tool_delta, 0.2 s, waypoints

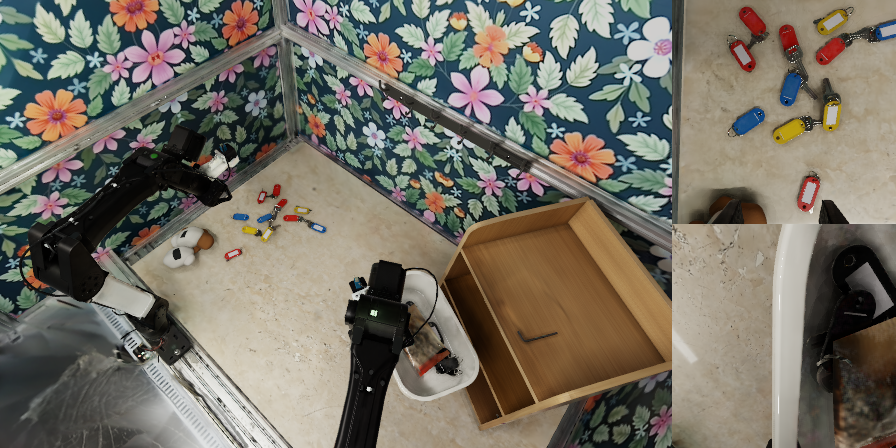R 93 760 226, 17 98 13, 92 -20 33, 5. L -292 797 629, 33 87 37, 74 0 -67, 35. Camera 1010, 0 83 56, 100 0 0

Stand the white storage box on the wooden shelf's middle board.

R490512492492501506495 L500500500500500500499
